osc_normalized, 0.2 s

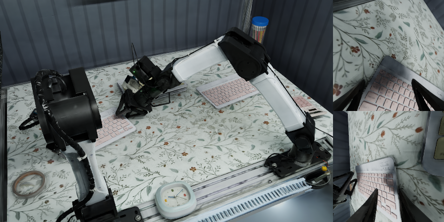R 390 139 26, 27 64 -71, 11 -76 -64, 40. L 350 346 29, 60 22 -77, 67 -67 33, 90. Camera -378 298 712, 69 -29 -66, -38 -92 0

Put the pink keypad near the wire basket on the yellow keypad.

[0.010, -0.027, 0.018, 0.139, 0.056, -0.036, 0.13, -0.001, 0.004, 0.001, -0.003, 0.003, 0.001, -0.97]
